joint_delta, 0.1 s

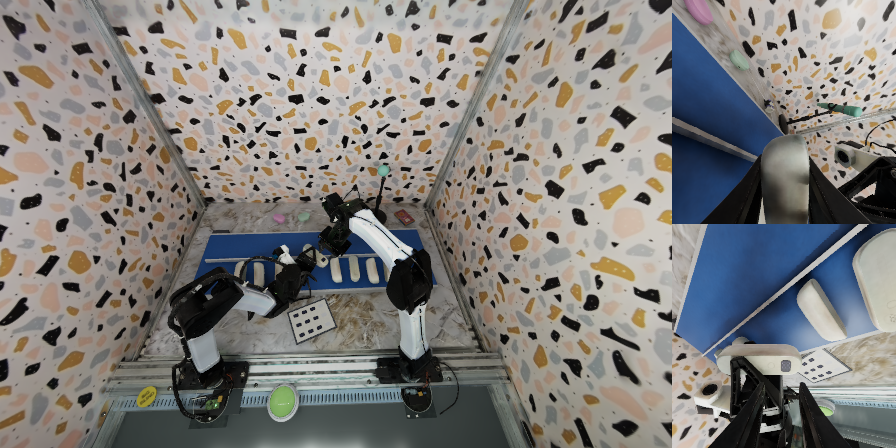R joints 32 116 112 -76 -18 67, 333 -41 174, 0 36 -93, -56 -77 -30, 34. L joints -48 106 38 58 -28 -72, 364 19 134, 94 -33 -14, 0 -40 92, 36. Camera -139 -40 873, 66 -4 -75, -3 -100 3

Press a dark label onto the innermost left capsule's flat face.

R501492493508503505499 L501499500502500499483
